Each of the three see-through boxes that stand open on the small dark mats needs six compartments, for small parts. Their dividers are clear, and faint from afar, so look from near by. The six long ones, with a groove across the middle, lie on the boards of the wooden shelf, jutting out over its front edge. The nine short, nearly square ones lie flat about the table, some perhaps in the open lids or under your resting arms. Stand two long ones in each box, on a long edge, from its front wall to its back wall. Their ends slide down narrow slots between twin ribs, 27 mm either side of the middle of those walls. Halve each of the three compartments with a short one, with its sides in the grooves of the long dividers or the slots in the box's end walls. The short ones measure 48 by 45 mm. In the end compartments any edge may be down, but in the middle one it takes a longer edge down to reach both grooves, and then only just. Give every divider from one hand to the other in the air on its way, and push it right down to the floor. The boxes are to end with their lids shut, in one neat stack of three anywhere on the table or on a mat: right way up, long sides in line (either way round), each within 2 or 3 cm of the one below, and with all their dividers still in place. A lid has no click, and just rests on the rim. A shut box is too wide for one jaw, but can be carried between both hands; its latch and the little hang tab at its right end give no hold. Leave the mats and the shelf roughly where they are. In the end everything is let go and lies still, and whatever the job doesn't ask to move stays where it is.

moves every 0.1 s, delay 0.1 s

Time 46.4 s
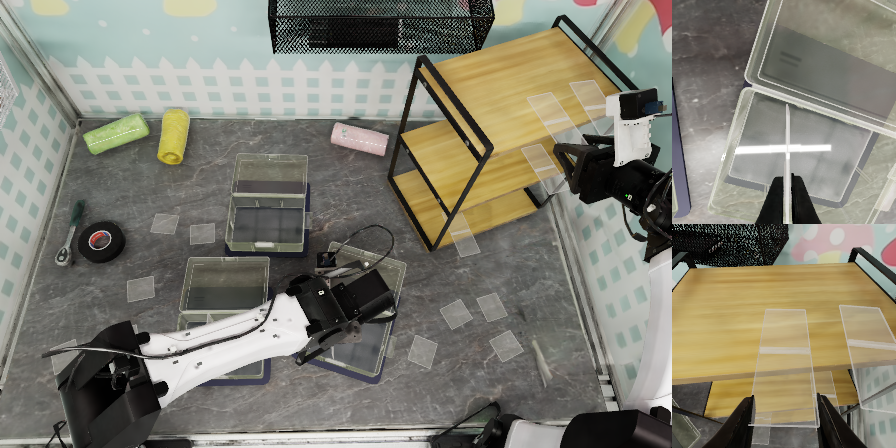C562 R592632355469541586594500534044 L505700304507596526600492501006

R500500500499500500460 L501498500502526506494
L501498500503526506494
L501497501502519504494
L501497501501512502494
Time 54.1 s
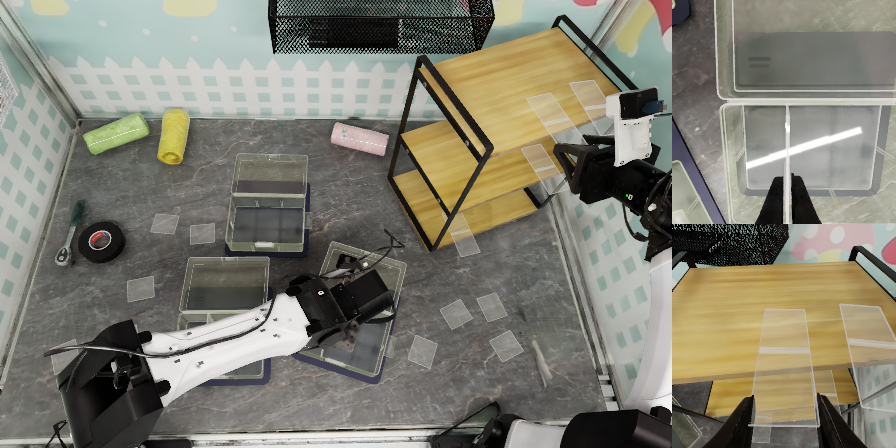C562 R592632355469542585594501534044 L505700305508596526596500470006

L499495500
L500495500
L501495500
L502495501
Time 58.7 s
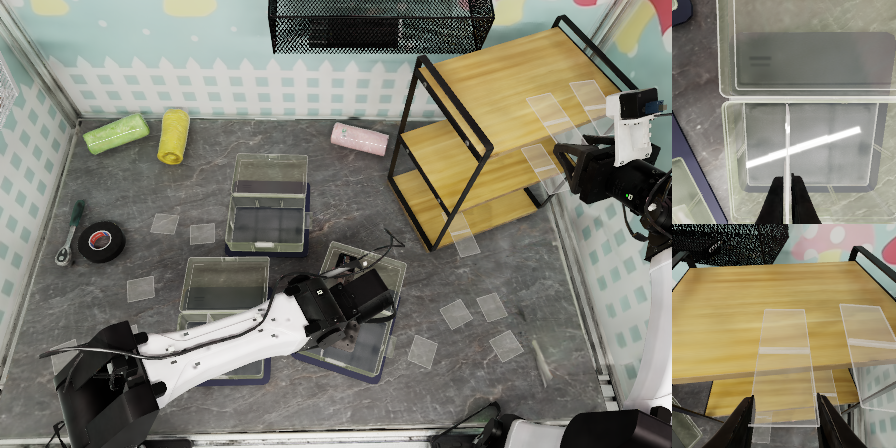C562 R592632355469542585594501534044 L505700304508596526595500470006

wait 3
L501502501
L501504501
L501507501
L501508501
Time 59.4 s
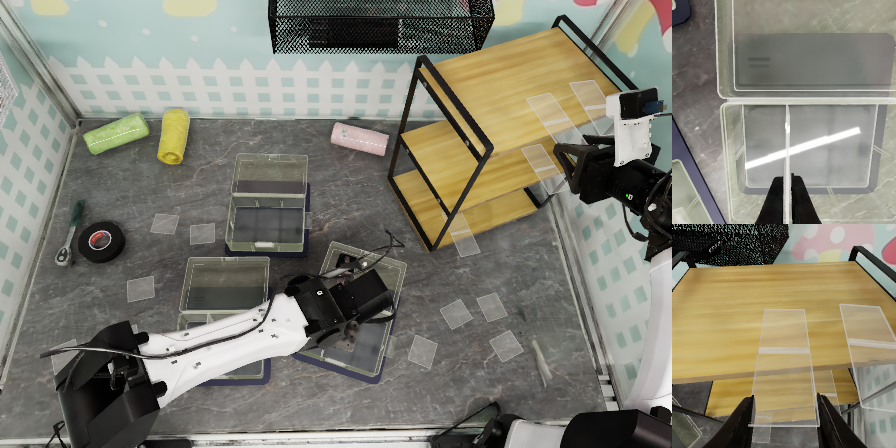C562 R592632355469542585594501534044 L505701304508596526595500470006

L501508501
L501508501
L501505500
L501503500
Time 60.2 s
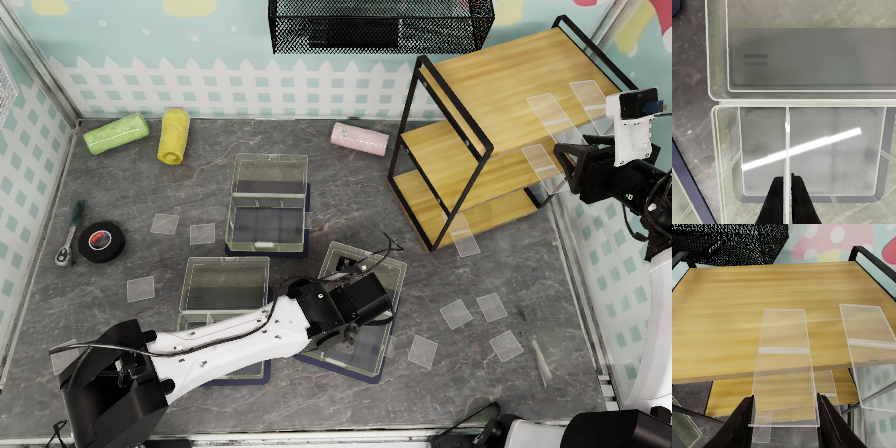C562 R592632355469542585594501534044 L505704304508596526595500470006

hold
L500505500
L500508500
L500510500
L501510500
L501508501
L502507501
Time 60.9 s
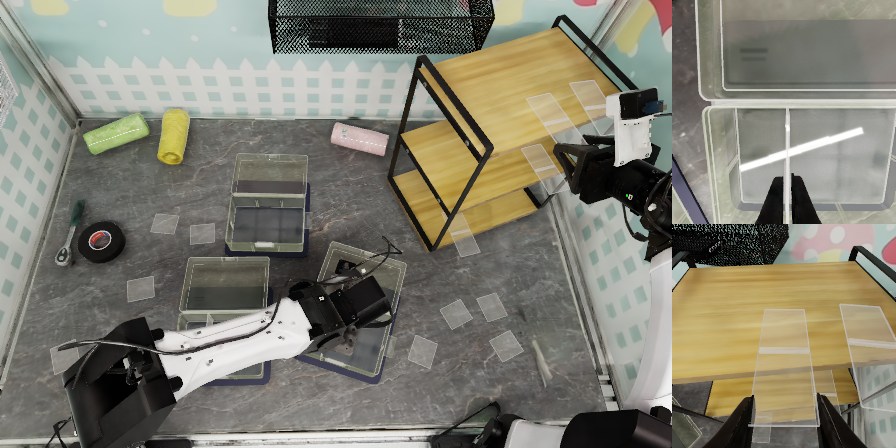C562 R592632355469542585594501534044 L505707304508596526595500470006

L501508501
L502505500
L501503500
L501502500
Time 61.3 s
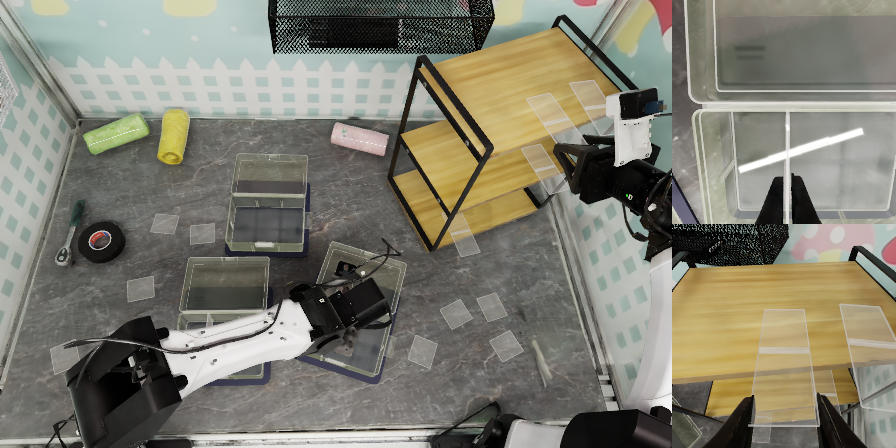C562 R592632355469542585594501534044 L505708304508596526595500470006

L501502501
L501502501
L501502501
L501502500
L501502500
L501502500
L501502500
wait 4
R504493491 L500501500500500500534
R507487482 L500500500500500500534
R510486469 L499500500500500501524
R511486458 L499496499
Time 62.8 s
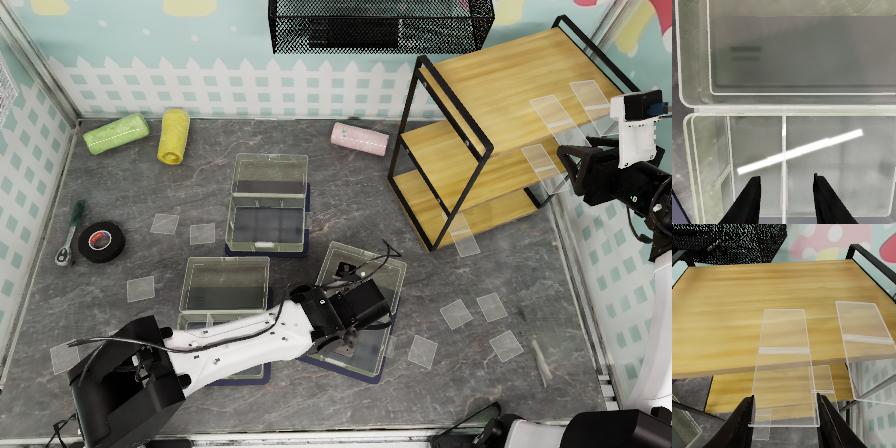C562 R595631353470543585595502532044 L505710304508596526595500470039

R508486452502497500490 L499493499
R502487450503496500490 L499486500
R497492450502495502490 L499479500
R494497451501494503490 L499473499
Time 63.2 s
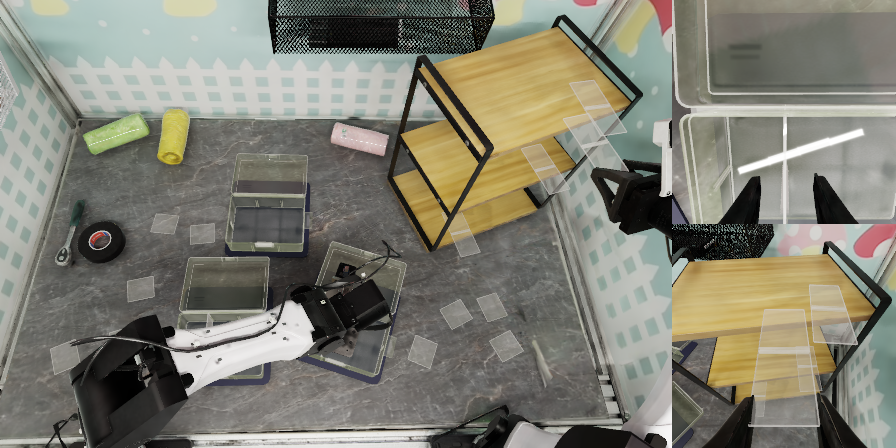C562 R602628338474542587596500529044 L505710304507596526595501470039

R480504456501494508490 L501459502501499497500
R465509462502494512490 L501448504501497495500
R455511466502494515490 L500440505502496493500
R452507471504495516490 L501437508503494489500
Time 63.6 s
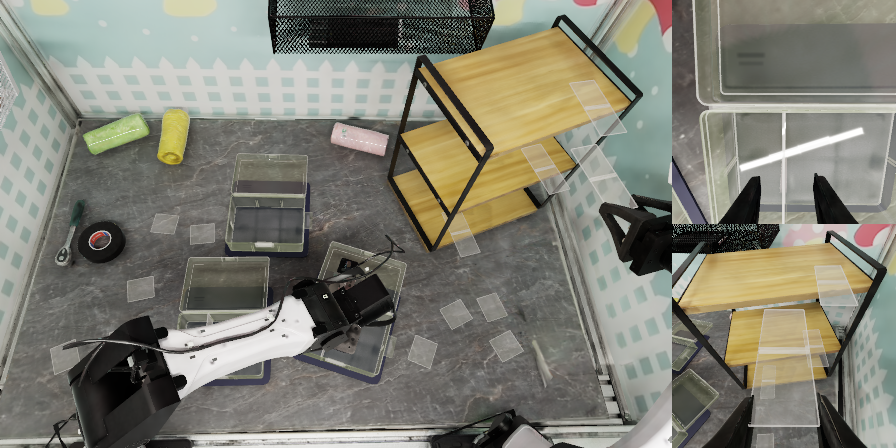C562 R600631327470540587595506530044 L506704305508596526596500471039

R454505477504497517490 L499441511503492487500
R454507480503498519490 L497447513502491486500
R468501489503498514490 L498460508501493489500
R469499490504499514490 L501459508501493487500
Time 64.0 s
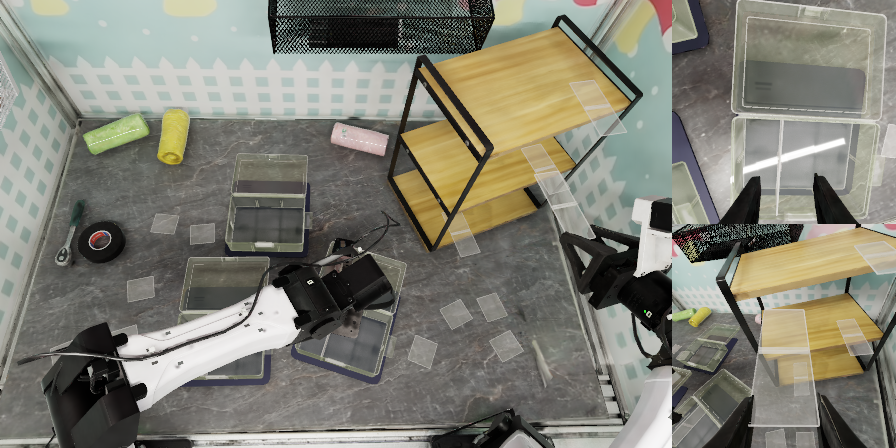C562 R586635319464535587593518531044 L507692309515594531597492477039

R468501489504499515490 L503455508502493485500
R460508485503499517490 L504448512503491482500
R458504483504500517490 L505442515505490480500
R460503485503501517490 L506440516505490479500
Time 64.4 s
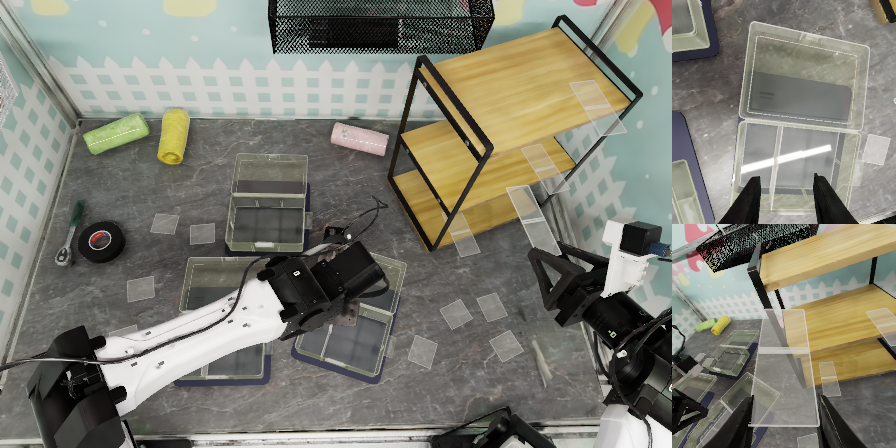C562 R575639314458528587589530534044 L506686311520592533598484485039

R464505486502503518490 L507441516505491479500
R480501493501504514490 L506452511504493483500
R482502497501506514490 L506451511504493483500
R479502499501507515490 L506449511504493482500
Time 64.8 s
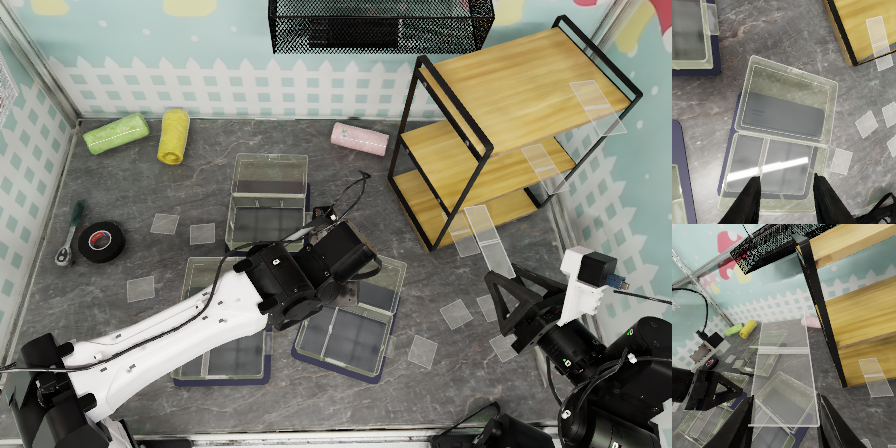C562 R561642307452520585583541537044 L507677316529588539596472493039

R468506495502505516490 L505443514505492480500
R472504506502507516490 L505438516506491478500
R481501520501511516490 L505436516507491478500
R485500531501513516490 L506436515507491478500
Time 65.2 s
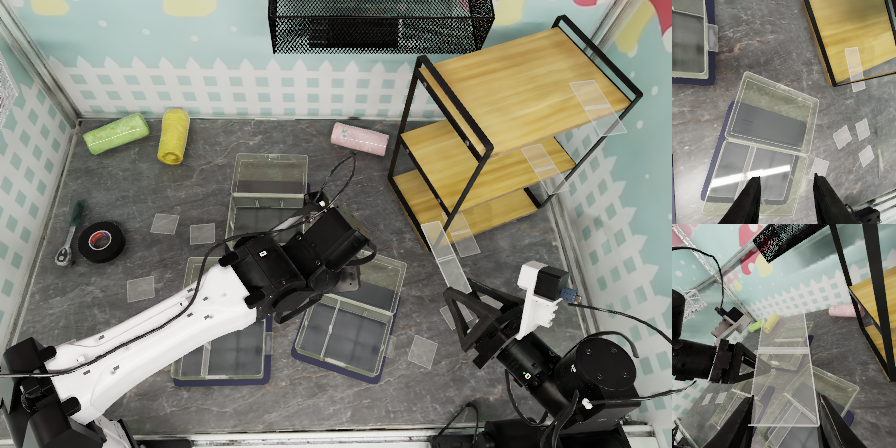C562 R544648304441516579573553544044 L508667321536582545591459501039

R485497537502513515490 L505437515507491478500
R483493538504510515490 L504437515507491478500
R482488536505508515490 L502438514507491479500
R488481526507506513490 L502444510506493482500
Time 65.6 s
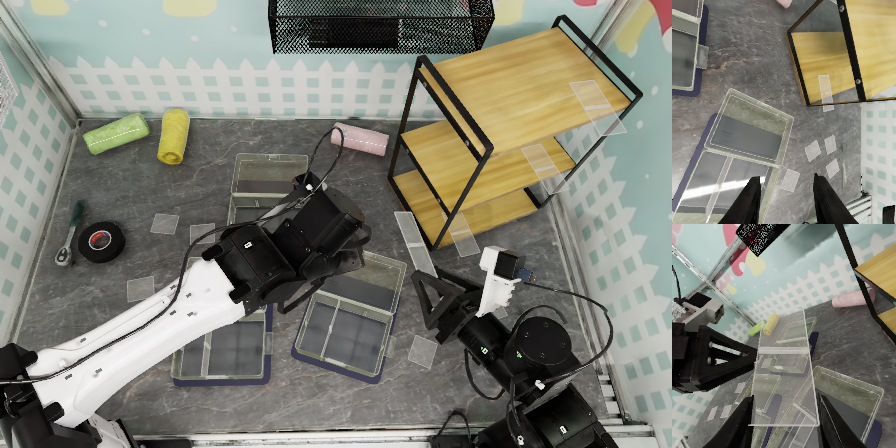C562 R537655313444518581571561536044 L510659325542576551585448507039

R489478520509504513490 L504453509506495484500
R490478516509503512490 L505461509506496487500
R488482515507501511490 L505466510505496488500
R489483513506501510490 L505468510505497489500
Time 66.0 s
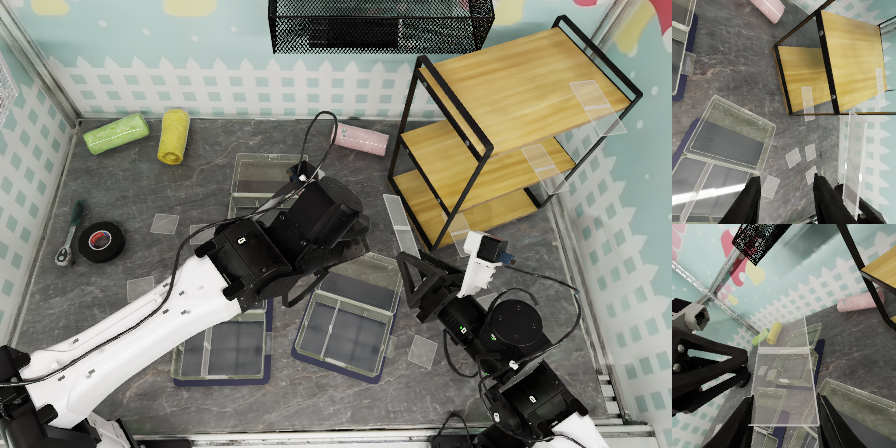C562 R532655319445513582567566535044 L512654327545571554580441510039

R491486511505501508490 L504470510505497490500
R493485508505501507490 L504474509505498491500
R494484506506500507490 L504477509504498492500
R494485506505500507490 L504478509504498493500
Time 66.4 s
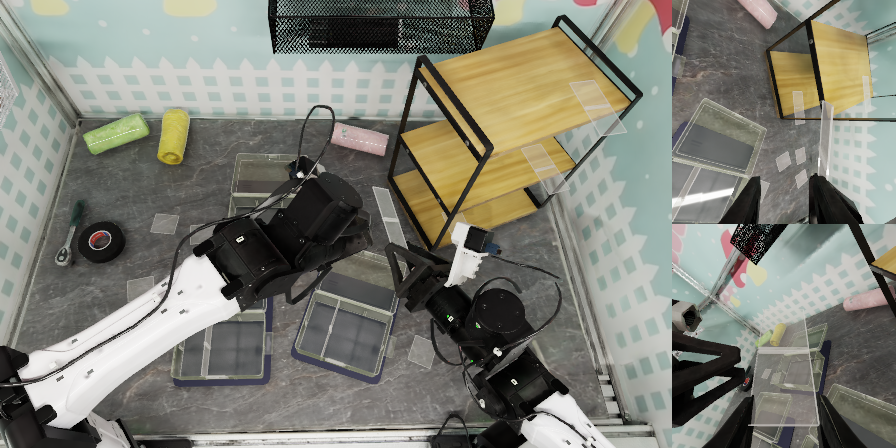C562 R529656323444511582564568535044 L513651329548567557576436511039

R494487506505500506490 L504480509504498494500
R493489505504500506490 L504480509504498494500
R495488503504500505490 L503478508504498494500
R498488501504501505490 L502478507504499494500
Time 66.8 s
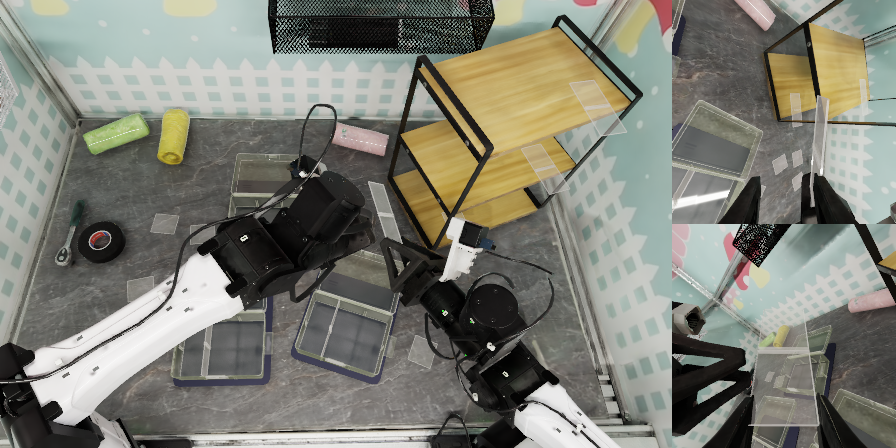C562 R527656325443510582563569535044 L514652330548566557575435512039

R500487501504501504490 L501477506504499495500
R500488500504501504490 L501478505504499495500
R500489500503501504490 L500479505504499495500
R501490500503501503490 L500480504504499495500
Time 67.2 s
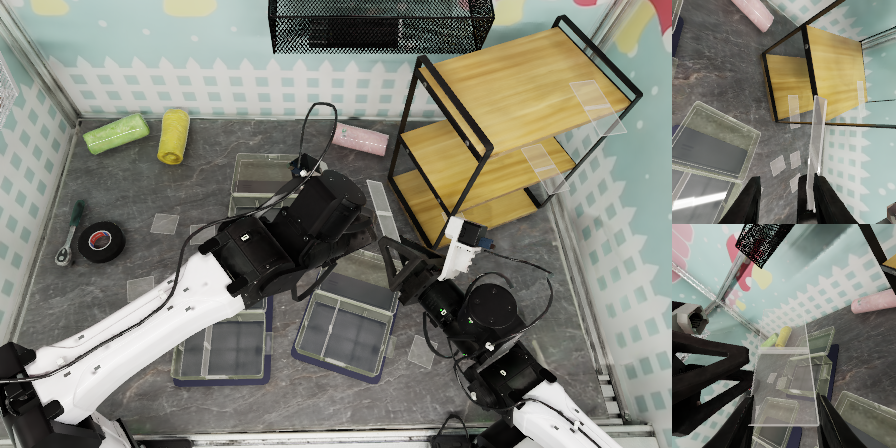C562 R526655325443508582562570536044 L515651330548566558575435512039

R501492500503501503490 L500481504503500496500
R501494500 L499485503503500497500
R501496500 L499489501
L499497498
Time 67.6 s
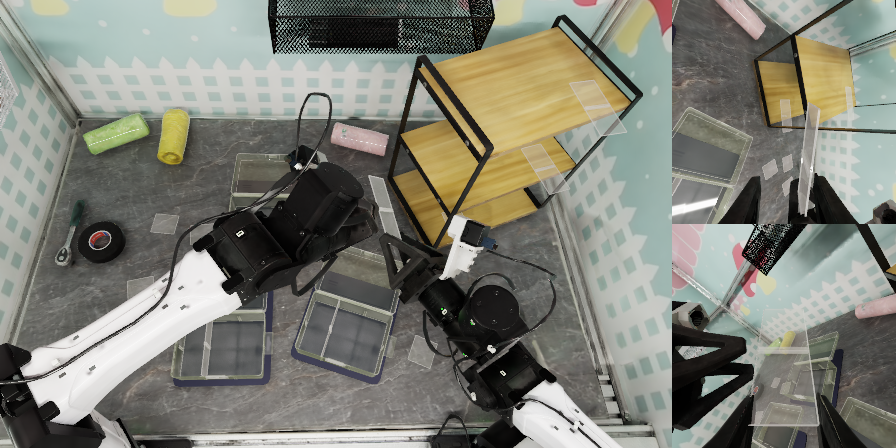C562 R526653325443504582560571538044 L515647332550562560572431511039

L499498497
L499499497
L499499497
L499499497
L499499498
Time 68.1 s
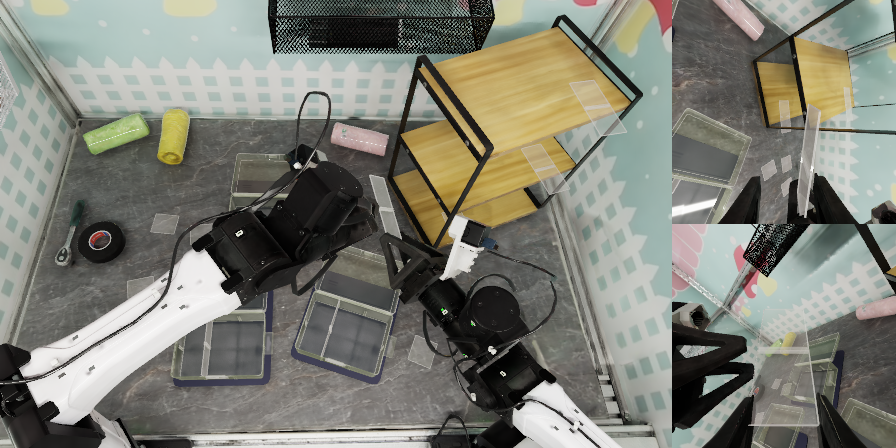C562 R527653325443504582560571538044 L515646332550562560572431511039

L499500498
L500503498
L500503499
L500504499
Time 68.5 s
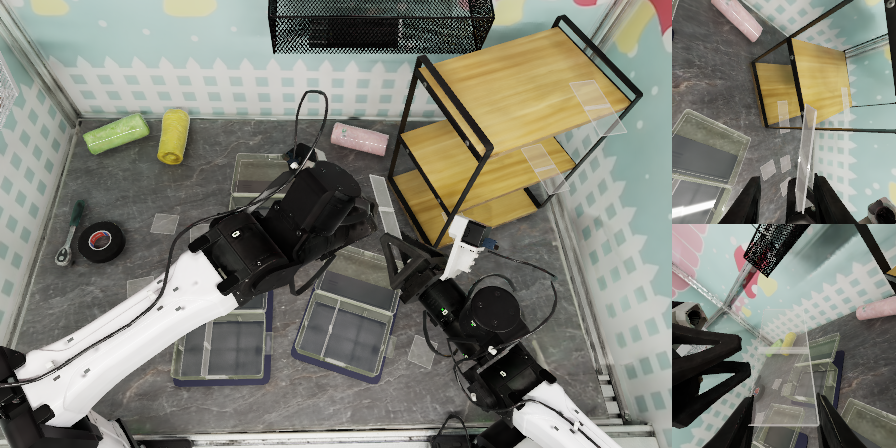C562 R527653325443504582560571538044 L514645332551561561572431510039

L501502499
L501502499
hold
hold
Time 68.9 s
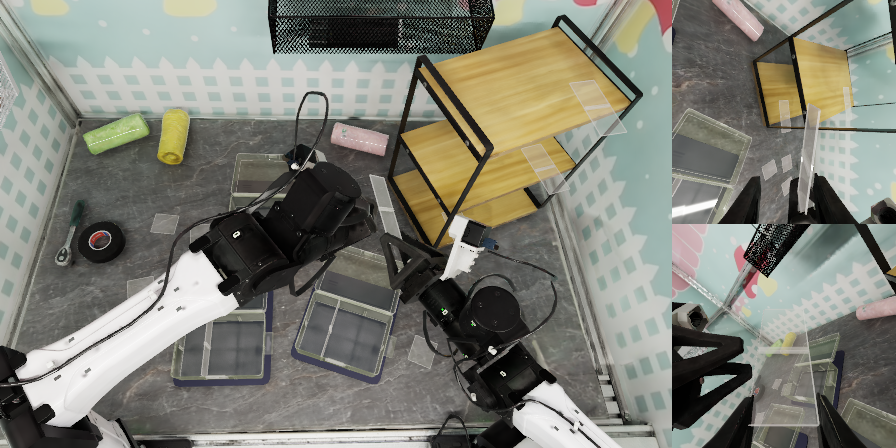C562 R527653325443504582560571538044 L514646332550562561572432510039

L508499501501502502500
L515498502503504503500
L519496503504505504500
L521500504504505505500
L514506504502503505500
L509511505500501505500
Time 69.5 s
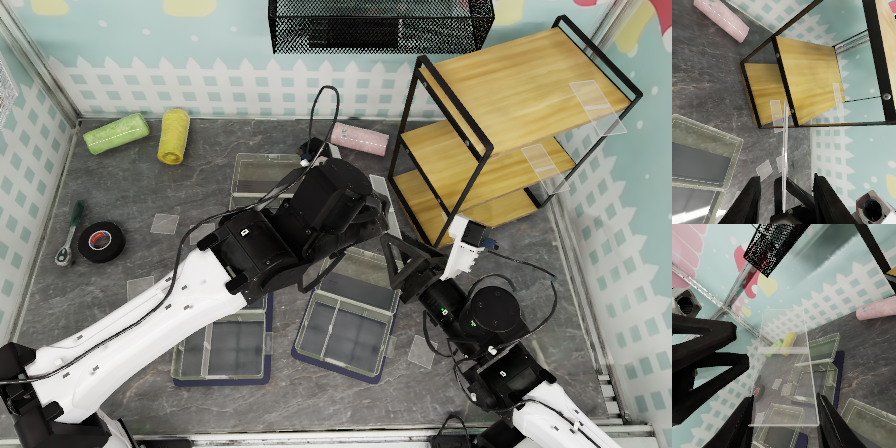C562 R527653325443504582560571538044 L519643332553559561573432503039

L507513506500500504500
L509513507500500504500
L510513508
L511513508
